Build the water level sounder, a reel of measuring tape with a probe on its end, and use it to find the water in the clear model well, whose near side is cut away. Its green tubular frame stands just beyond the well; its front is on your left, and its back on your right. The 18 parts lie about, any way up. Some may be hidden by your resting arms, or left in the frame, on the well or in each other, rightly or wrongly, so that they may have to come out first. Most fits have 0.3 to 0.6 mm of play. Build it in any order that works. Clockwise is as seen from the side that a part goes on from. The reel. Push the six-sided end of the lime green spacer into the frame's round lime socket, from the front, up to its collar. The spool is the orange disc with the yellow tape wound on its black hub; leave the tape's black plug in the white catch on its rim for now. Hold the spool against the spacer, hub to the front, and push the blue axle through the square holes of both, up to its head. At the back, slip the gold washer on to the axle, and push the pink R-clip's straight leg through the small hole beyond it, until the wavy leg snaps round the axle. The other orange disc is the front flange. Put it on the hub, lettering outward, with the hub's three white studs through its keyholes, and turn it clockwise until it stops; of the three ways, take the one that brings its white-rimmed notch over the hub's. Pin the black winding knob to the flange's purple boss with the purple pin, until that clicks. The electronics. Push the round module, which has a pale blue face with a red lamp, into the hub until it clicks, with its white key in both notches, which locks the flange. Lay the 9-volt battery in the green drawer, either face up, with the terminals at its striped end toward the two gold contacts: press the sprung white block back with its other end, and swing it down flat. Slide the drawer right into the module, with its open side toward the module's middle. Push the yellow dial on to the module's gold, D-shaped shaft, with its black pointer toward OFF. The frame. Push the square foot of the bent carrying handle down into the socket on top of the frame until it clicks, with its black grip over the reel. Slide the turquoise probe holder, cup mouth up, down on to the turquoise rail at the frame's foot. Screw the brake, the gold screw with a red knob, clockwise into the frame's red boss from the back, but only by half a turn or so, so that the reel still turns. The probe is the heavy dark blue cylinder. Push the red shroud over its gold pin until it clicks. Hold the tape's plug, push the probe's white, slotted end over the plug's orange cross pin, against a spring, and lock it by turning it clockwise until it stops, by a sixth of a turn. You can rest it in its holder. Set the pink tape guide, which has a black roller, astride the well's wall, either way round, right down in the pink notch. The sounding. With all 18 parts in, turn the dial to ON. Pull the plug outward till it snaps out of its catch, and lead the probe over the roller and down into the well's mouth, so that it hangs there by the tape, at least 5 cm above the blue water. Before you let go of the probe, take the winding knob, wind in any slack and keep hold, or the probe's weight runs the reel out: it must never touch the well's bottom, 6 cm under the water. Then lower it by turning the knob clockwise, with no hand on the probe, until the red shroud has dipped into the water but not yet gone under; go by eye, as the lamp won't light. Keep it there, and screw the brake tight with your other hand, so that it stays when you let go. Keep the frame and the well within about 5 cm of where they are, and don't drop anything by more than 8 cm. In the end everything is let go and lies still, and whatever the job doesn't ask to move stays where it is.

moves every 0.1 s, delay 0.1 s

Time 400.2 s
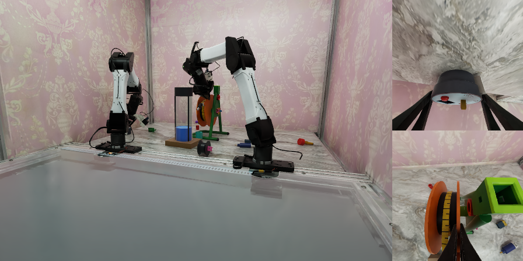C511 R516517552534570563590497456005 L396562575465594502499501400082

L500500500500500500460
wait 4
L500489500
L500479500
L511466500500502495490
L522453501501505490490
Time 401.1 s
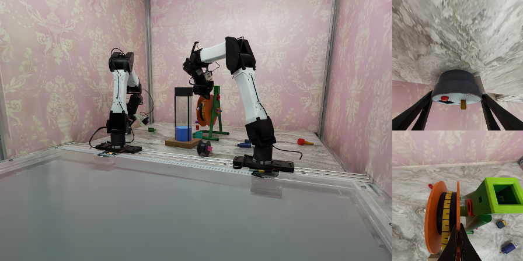C511 R516517552534570563590497456005 L397561574466594500499500400082

L543455502502510479490
L560461499503514470490
L574471497502518464490
L580476496501519461490
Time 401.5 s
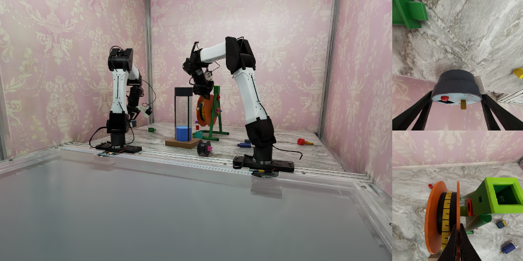C511 R516517552534570563590497456005 L406552576484599503492502400082

L582475498502519460490
L582472500504519459490
L584471501504519458490
L586470501504519457490
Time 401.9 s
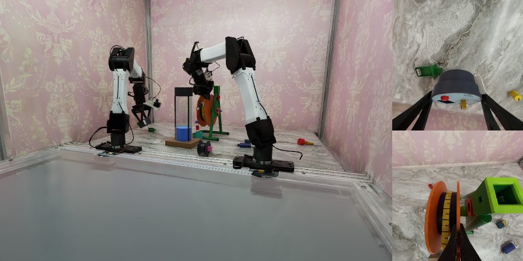C511 R516517552534570563590497456005 L428550575520598502477507403082

L587469501504520456490
L588472501503520455490
L588472502503520454490
L587469503504519453490
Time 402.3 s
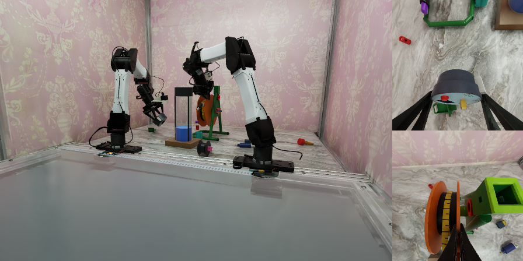C511 R516517552534570563590497456005 L450546574554584495464518408082

L587465504504519452490
L586462504505519451490
L583462500504516455490
L578463494504514460490
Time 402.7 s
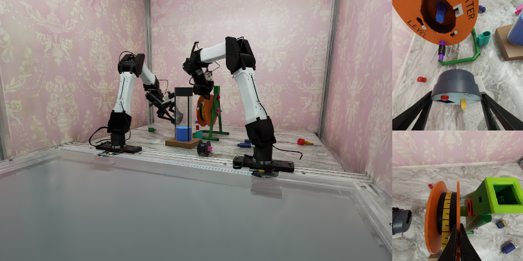C511 R516517552534570563590497456005 L474544574580558483458533416082

L570464486503509471490
L563469480501505479490
L550473481500502486490
L541465488503501488490
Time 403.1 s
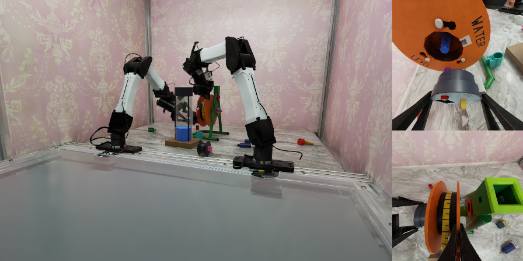C511 R516517552534570563590497456005 L493543569588541475458540419082

L528460498505501488490
L517463501505501490490
L514468499505503491490
L510471498505503492490
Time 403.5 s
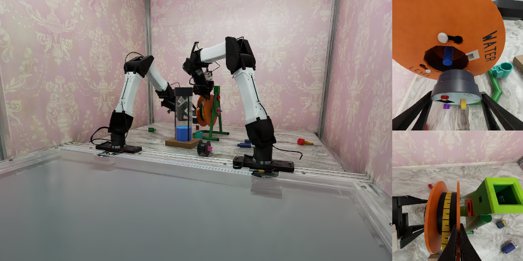C511 R517517552534570563589497455005 L500541567589538476461541418082

L509472499506503492490
L509472499506503492490
L508474498505503493490
L505479498503502494490
